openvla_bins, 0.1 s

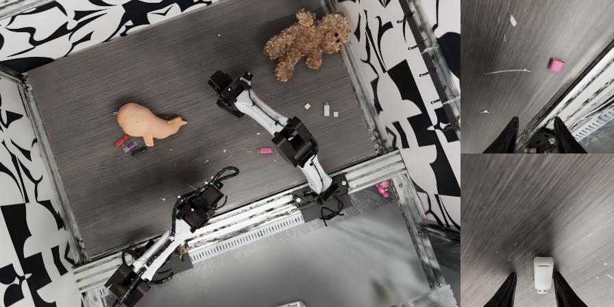R 8 -169 1386, -4 6 100, 88 48 1, 41. L -107 185 1304, -3 6 100, 77 64 -2, 41. Camera 1389, 0 -5 -100

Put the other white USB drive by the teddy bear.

128 128 128 128 128 127 116 136 125 136 127 127 137 118
